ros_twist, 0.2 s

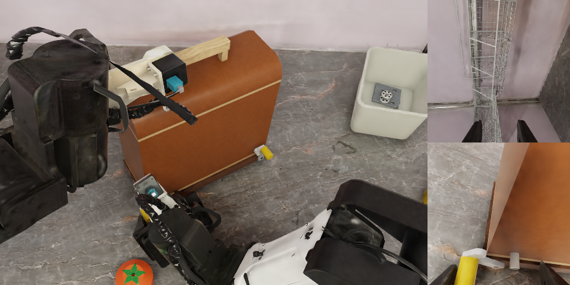R 298 59 38, 78 42 -47, 55 -81 20, 70. L 363 137 335, 98 14 -14, -13 -9 -99, 30. Camera -29 0 681, 59 -4 -81, -2 -100 4

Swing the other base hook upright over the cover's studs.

right_twist: {linear: {x: 0.003, y: -0.016, z: 0.010}, angular: {x: 0.02, y: 0.02, z: -0.01}}
right_gripper: {position: 0.070}
left_twist: {linear: {x: 0.000, y: 0.000, z: 0.000}, angular: {x: 0.00, y: 0.00, z: 0.00}}
left_gripper: {position: 0.030}
